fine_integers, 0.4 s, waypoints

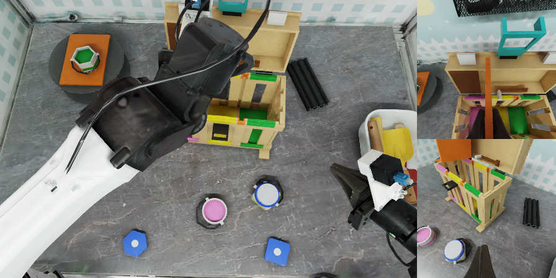R 249 -226 208, 72 57 -40, 62 -78 2, 0. L 416 25 320, 83 -6 -55, -8 -100 -1, 6. Camera 122 1 729, 33 2 -94, 3 -100 -1
24928,-22591,20847,-22299,-7975,-14765,0,41568,2476,31994,27349,-1137,14776,592

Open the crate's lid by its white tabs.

24923,-22581,20846,-22292,-8001,-14768,0,41821,2406,31345,27222,-1073,14864,0
